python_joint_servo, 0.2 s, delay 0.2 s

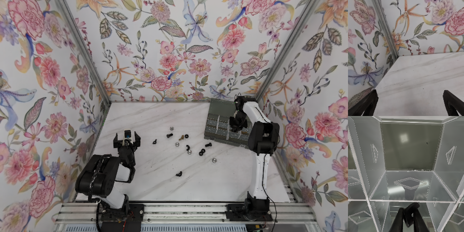R joints -3 137 121 -77 1 10, 451 -332 54, -6 0 -100, -25 -97 2, 15. L joints -7 91 11 77 -23 12, 361 329 143, 96 29 -5, 27 -94 -23, 95. Camera -126 57 890, 64 0 -77, 0 -100 0
right.servo_j([-0.049, 2.390, 2.112, -1.342, 0.009, 0.183])
right.gripper.move(0.015)
left.servo_j([-0.117, 1.596, 0.199, 1.345, -0.402, 0.209])
left.gripper.move(0.095)

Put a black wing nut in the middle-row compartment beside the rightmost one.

right.servo_j([-0.049, 2.379, 2.044, -1.232, 0.013, 0.205])
right.gripper.move(0.000)
